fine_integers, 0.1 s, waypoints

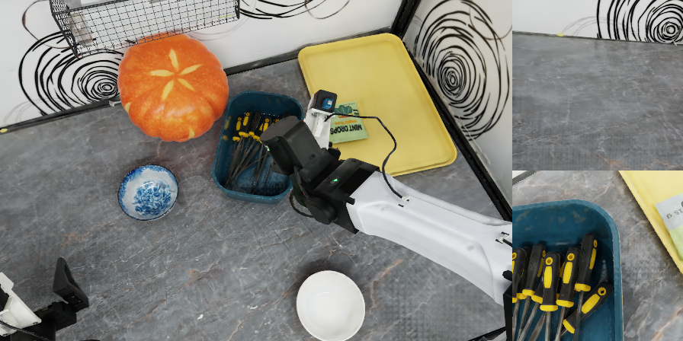R 456 -187 134, 73 -24 -64, -46 -86 -21, 32. L 366 305 119, 97 5 -23, 6 -100 5, 88. Camera 148 -3 754, 41 -13 -90, -31 -95 0
45563,-18654,13385,27107,-8240,13251,3175,36601,30510,11902,-24599,-1181,-19476,8780

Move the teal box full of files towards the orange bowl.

46190,-19425,10846,29111,-8302,9802,3316,36608,30514,11917,-24593,-1184,-19482,8780
